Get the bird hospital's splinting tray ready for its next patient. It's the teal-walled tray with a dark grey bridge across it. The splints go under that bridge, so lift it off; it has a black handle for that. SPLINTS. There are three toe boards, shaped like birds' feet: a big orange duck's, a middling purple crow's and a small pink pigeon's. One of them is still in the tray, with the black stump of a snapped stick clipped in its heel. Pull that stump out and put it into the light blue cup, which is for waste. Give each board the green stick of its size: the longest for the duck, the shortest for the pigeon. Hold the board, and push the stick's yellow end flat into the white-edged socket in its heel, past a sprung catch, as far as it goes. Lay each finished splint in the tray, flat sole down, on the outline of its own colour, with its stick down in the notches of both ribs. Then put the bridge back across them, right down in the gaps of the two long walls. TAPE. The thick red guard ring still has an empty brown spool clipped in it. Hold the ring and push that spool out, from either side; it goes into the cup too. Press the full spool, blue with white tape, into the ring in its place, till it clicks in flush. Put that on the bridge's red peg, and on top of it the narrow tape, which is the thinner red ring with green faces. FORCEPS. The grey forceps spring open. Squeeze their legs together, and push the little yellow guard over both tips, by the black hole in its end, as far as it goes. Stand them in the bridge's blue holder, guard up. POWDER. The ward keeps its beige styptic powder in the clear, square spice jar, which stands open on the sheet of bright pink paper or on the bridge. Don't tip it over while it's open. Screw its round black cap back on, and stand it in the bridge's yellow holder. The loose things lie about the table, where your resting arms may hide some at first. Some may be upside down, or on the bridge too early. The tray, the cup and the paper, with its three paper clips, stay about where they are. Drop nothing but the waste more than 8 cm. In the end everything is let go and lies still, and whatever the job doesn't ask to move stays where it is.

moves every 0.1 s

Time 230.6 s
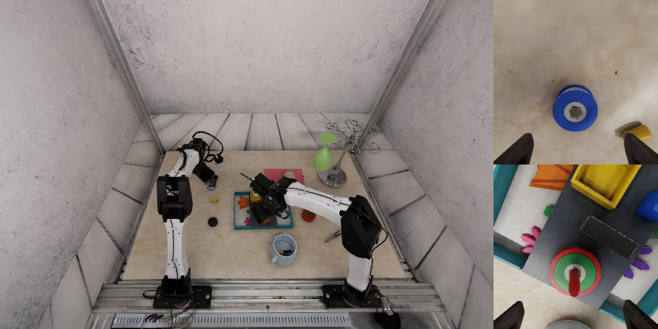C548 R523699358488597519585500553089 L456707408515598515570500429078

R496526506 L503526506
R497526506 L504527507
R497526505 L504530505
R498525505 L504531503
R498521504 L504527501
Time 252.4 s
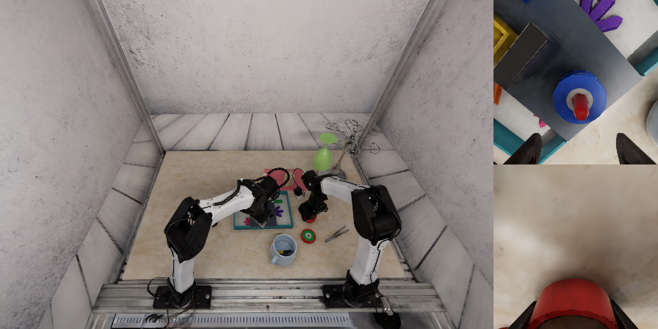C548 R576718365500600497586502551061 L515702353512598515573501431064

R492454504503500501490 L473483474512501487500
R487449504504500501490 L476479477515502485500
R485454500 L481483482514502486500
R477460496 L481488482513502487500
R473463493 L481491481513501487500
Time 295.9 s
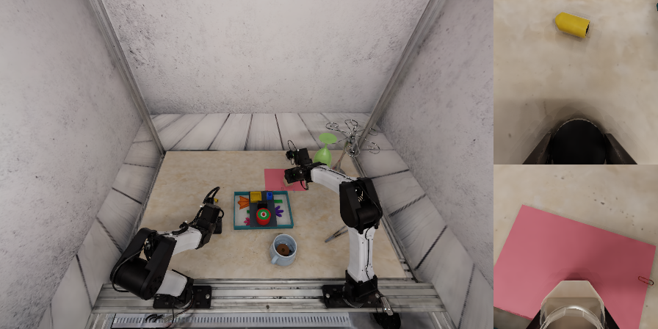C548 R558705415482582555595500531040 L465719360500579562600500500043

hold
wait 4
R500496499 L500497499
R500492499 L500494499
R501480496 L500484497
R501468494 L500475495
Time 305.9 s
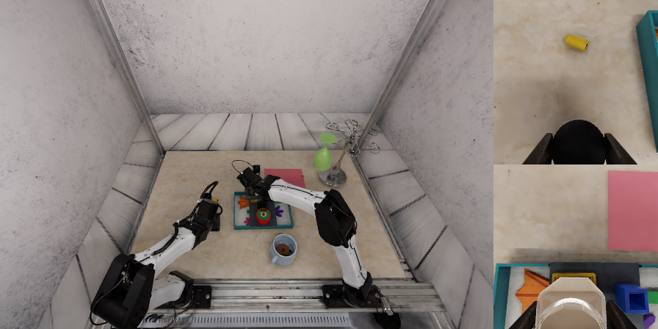C548 R515699387498582557600500504060 L465706357499579562600501501043

R500495504502501500511
R500495504502501500511
R500495503502501500505
R499495503
R500495503
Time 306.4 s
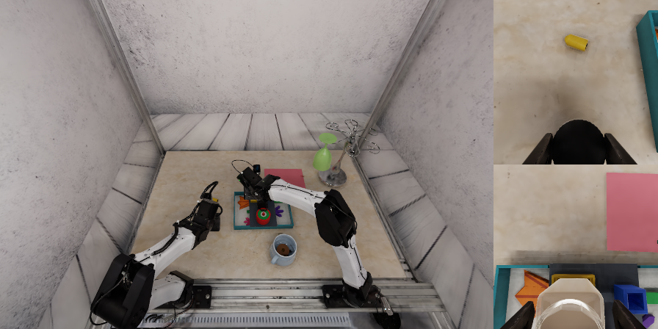C548 R515699388498581558600500503071 L465706357499579562600501501043

R500496503
R500499501
hold
R500494497
R500489495
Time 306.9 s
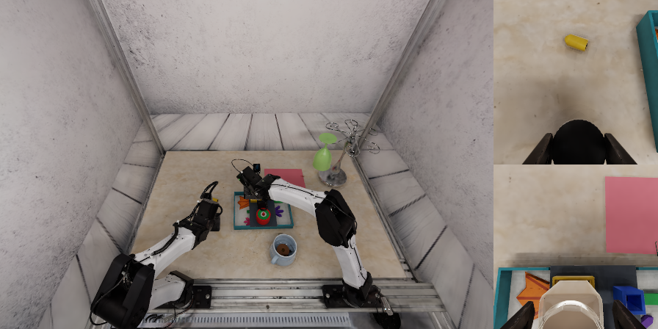C548 R515698388499581558600499503071 L465706357499579562600501501043

R501476490
R500464485
R500452484
R500446485
R503455487
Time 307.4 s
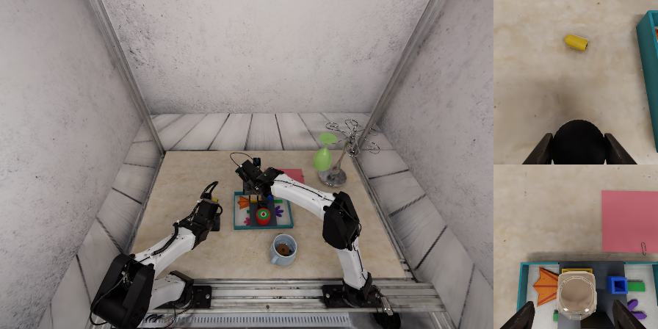C548 R514683385497580560600501503071 L465706357499579562600501501043

R514463488 L501498501
R522469487497500497500 L502496501
R522475489497499497500 L502496501
R530478491 L506490503499497500490
R539483492 L509486504498495500490
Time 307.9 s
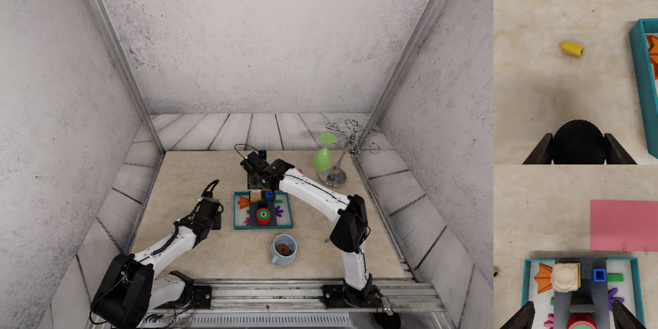C548 R521671382498580560600501502071 L467703358500578563600499500043

R546489492 L510481506498494500490
R545495492498498499500 L511479507498491501490
R541500492498497500500 L511479507497488502490
R539503493498496500500 L513478508496487503490
R525504495498495501500 L505486504497488503490
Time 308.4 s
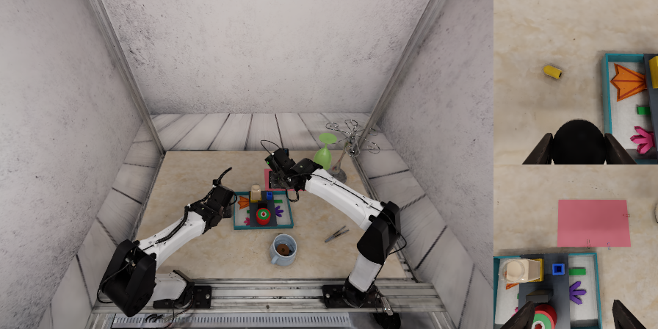C548 R541667380502581559600498499071 L477691364499577564600497506043

R525503496499495502500 L504488504497487503490
R527504496499495502500 L506489504496486504490
R534506493498495501500 L513483509496485504490
R526503496499496502500 L508487507497487503490
R524504496499495502500 L506490506497486504490
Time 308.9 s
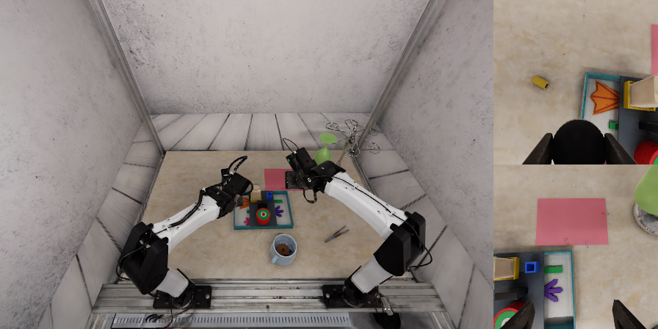C548 R556666378502581559600498498071 L486683370493578563598495517043

R526508496499494502500 L507493506496485505490
R533511494498494501500 L515490511497484505490
R525508495499495501500 L509493507497487504490
R523507496500494502500 L506496506497486505490
R524510496500493502500 L507499506497485505490
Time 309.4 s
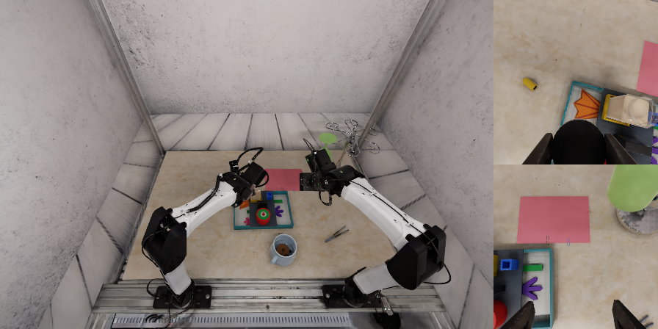C548 R570668376502581559600498498071 L496678376485579560595495530043

R532514495499494502500 L515498511497484506490
R524511497499495502500 L509502506497487506490
R520512497500493502500 L507505506497486506490
R518514498500492502500 L505507506496485507490
R521517497500493502500 L510506510497486507490
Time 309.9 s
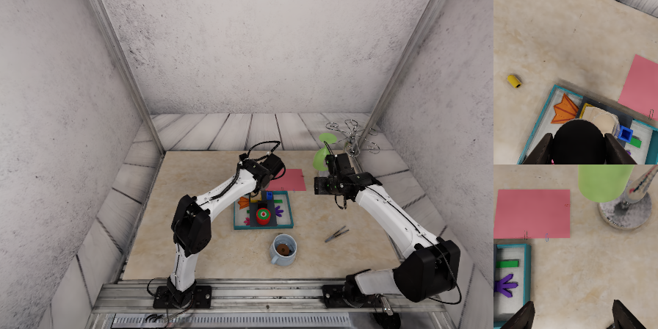C548 R584671374503582557600498498071 L508676384479579557590493543043

R513512499500494502500 L504509503497489507490
R503508500501493503500 L497512498496490508490
R498507501501493503500 L494511498496491508490
R498508500501494503500 L497510502497491507490
R500508500501495502500 L497512501497493508490
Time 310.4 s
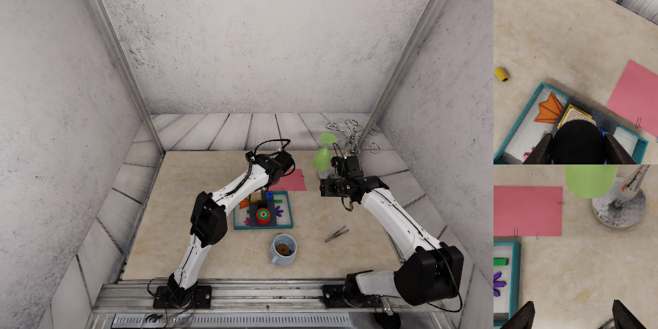C548 R589673374502582558600498500071 L514677387474580555586492551043

R499508500501496502500 L495513498497494508490
R498507500500496502500 L493512497497495509490
R496506500500496502500 L492510497498495508490
R495506500500496503500 L493510499498495508490
R495506500500496503500 L494512499498495508490
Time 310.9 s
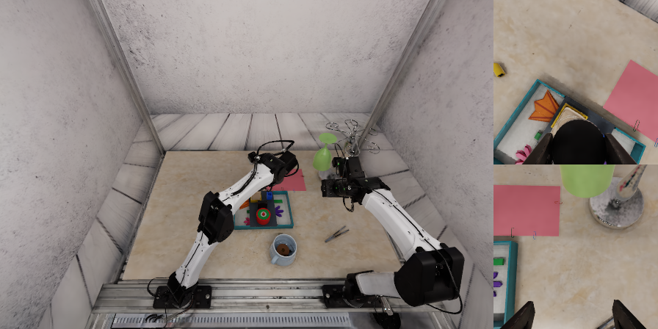C548 R590674374502581558600498500071 L516679388472580553583493555043

R495506500500496503500 L493511498497496508490
R495506500500496502500 L490511496497497508490
R495505500500497502500 L488509495497497508490
R496502500 L488507495498498508490
R498500501 L489507495498498508490
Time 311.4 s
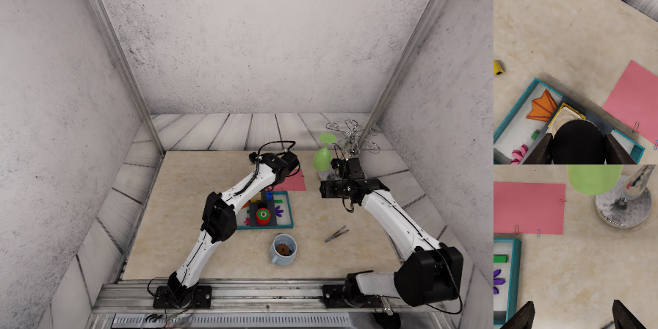C548 R589675374499582558600500503071 L517680389471580552582493556043

L489507496498498508490
L490507496498499507490
L493507498498499505490
L496504499499500503490
L498503499
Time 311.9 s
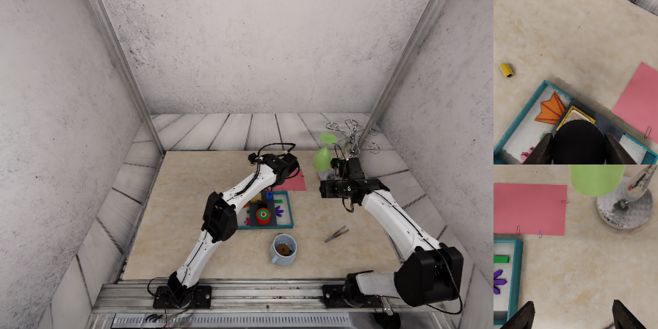C548 R589675374498581558600500503071 L514681388465579551582499557043

L499503499
L499503499
L500502499
hold
L502498501
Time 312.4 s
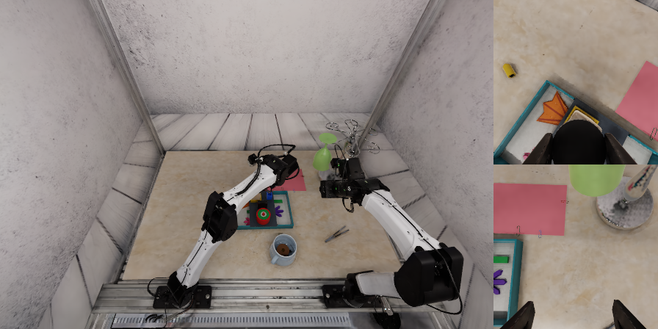C548 R589675374498581558600500503071 L514682388464579550582500557043

L502498501
L502498501
L502498501
L501498501
L501498501
L501498501
L501498501
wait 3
L501502500
L501505500
L501506500
L500510498500500501490
L499511498
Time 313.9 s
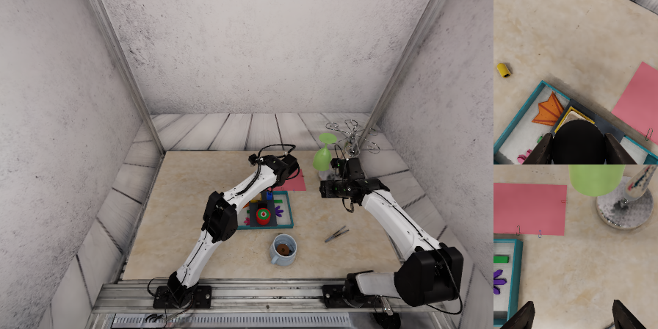C548 R589675374498581558600500503071 L515684388465578551582499557043

L498510497
L499502498
L499499498
L498496498
L498496498
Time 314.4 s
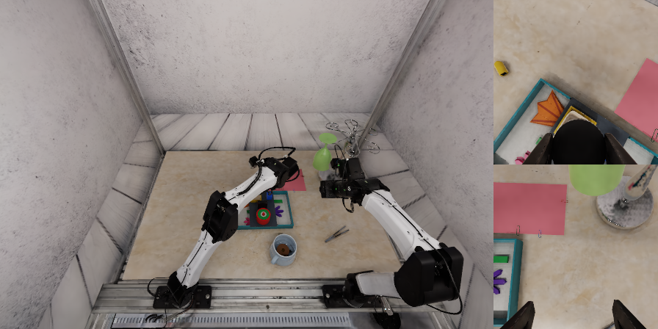C548 R589675374498582558600500503071 L515686388465578551582500557043

L498497498
L498497497
L498496498
L499496499
L500494500
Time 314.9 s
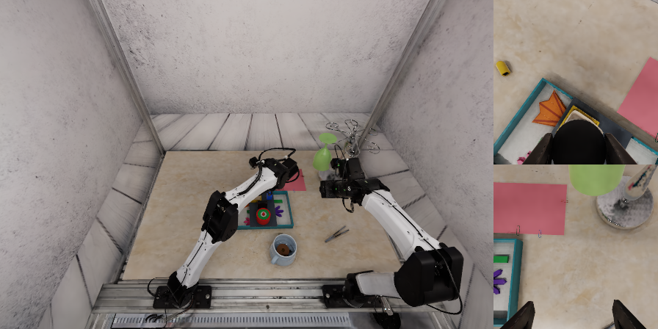C548 R589675374498582558600500503071 L515686388464578551582501557043

L499494500
L499496500
L499498500
hold
hold
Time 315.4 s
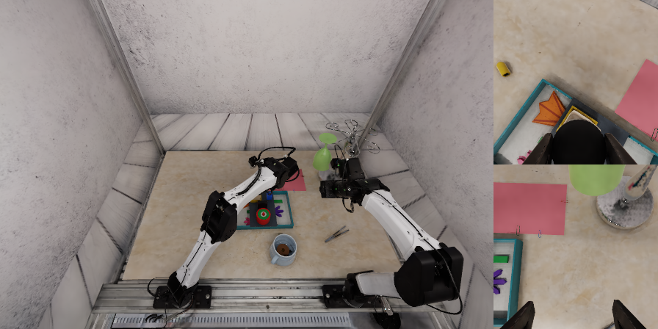C548 R589675374498582558600500503071 L515685388465578551582500557043

hold
L500502500
L500503500
L501504500
L501506501499500501490
L501506501
L501506501
L501508501
L501510501
L500511500500501501490
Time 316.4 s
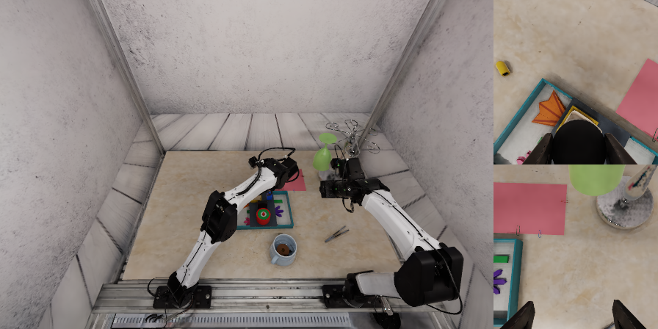C548 R589675374498582558600500503071 L514686388464578551582500557043

L500510500
L501505501
hold
hold
hold
L501502500500503501507
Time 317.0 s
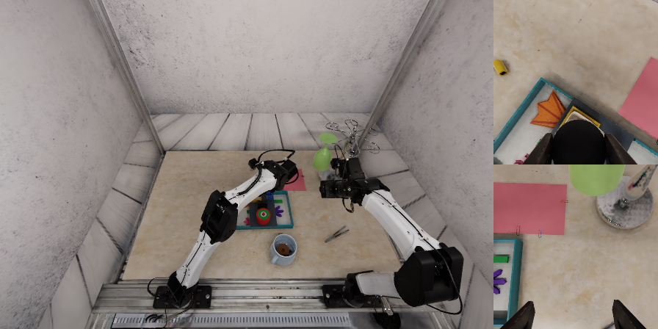C548 R589675374498582558600500503071 L514688388464578552582500557043

L501503500500504501500
L501503500500511501500
L501503501500518501500
L502503501500524501500
L506504504499527500500
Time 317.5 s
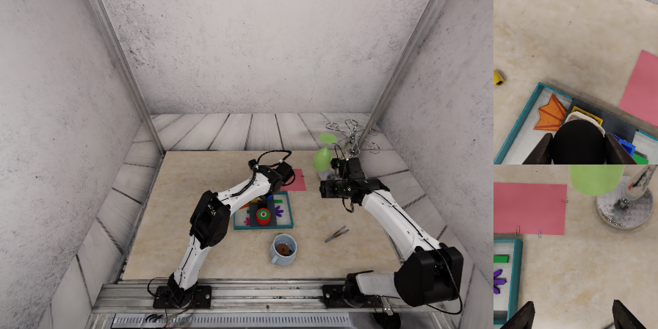C548 R589675374498582558600500503071 L513688386473577558590499543043

L509504506499529501500
L509504507499530501500
L508504507499530501500
L508504506499530501500
L508503506499531501500
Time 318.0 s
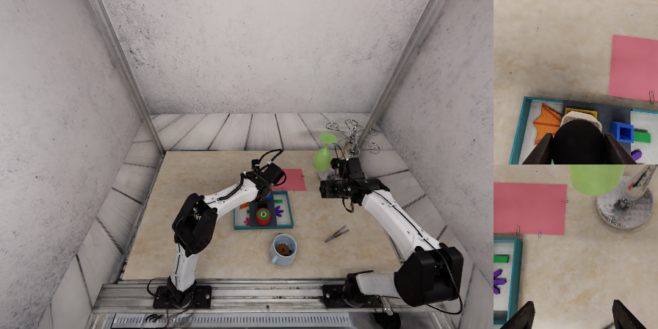C548 R589675374498582558600500503071 L514688386493576564599500511043

L507504505499531502500
L507504504499532502500
L507504504499532502500
L507504503499532501500
L507503502500532501500
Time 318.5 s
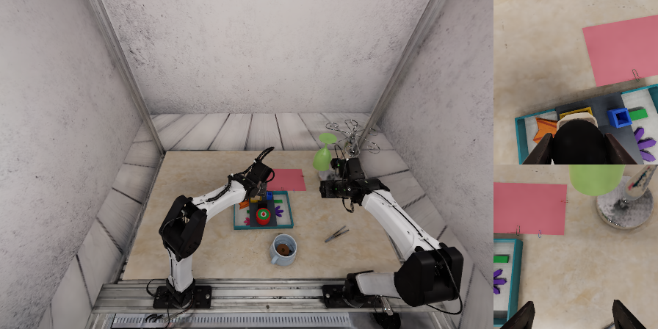C548 R589675374498582558600500503071 L514688387515577562597500477043

L507503501500532501500
L507503501500532501500
L507504501500532501500
L507504500501532501500
L507504499501532500500
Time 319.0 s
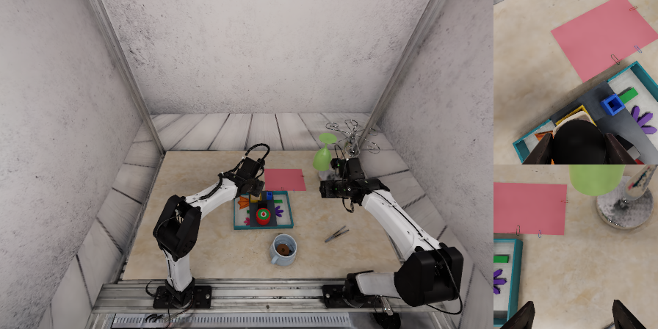C548 R589675374498582558600500503071 L515688387534578553584500445043

L506505498501533500500
L506506498501533500500
L506506498501533500500
L506507499501533500500
L506508500500533501500
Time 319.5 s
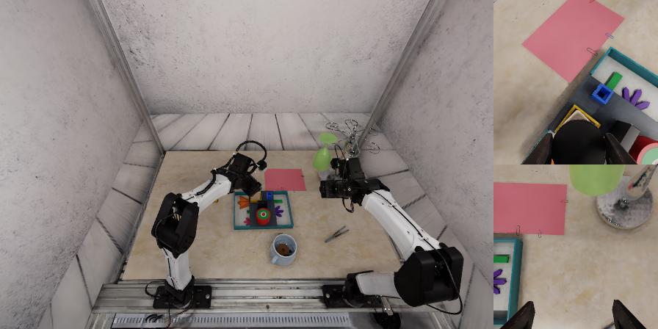C548 R589675374498582558600500503071 L515688387550577539560501420043

L506508499500533501500
L500500500500500500500
L500500500500500500500
hold
L499501503
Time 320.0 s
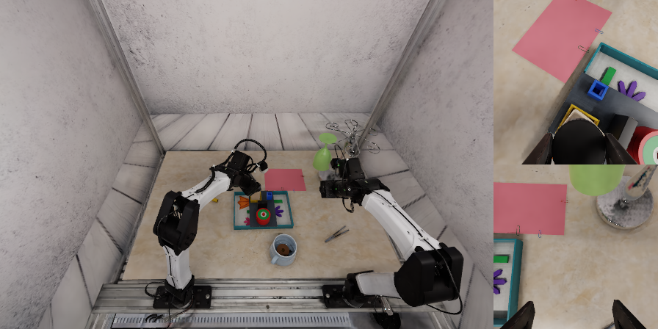C548 R589675374498582558600500503071 L515688387552578534553502415043

L501501501
L501501501
L502502502
L503505502
L503507503499505498500
L504508503499509498500
L504509502499517498500
L500500500500500500500
L500500500500500500500
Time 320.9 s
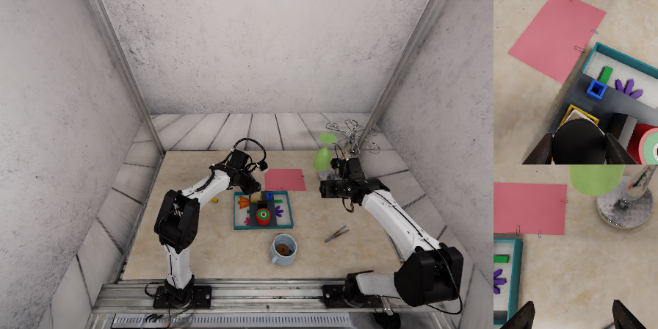C548 R589675374498582558600500503071 L515688387554578532550501413043

hold
L499501502
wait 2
R501502498499502501500
R502504496498504501500
R505509491495509503480 L500501500500500499525
R508514487493513504480 L500500500500500499525
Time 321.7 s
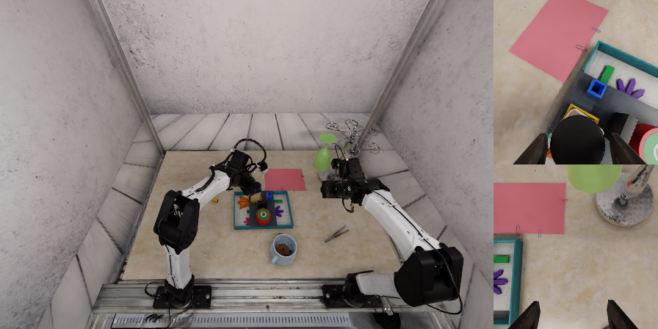C548 R589676373498582557600502500056 L515689386553578532550501414060

R511520482490518505479 L501499501500500499515
R514525478488522505489 L502496502
R516529474485524506494 L499490501
R516532472484525506500 L497485499
R516533471483525506500 L492473496
